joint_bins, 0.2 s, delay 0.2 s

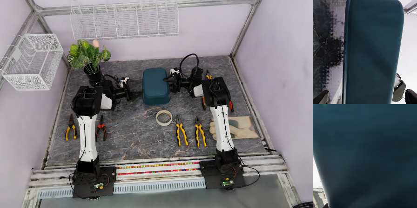R joints 8 146 84 68 -83 98, 477 -71 76, -1 100 0, -4 0 -100, 65. L joints -9 137 65 67 66 -92, 460 83 68, 27 -96 -3, 12 0 99, 85. Camera -178 8 898, 53 -2 -85, -6 -100 -1

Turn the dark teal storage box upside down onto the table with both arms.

128 128 128 128 128 128 73 128 127 128 124 129 130 247
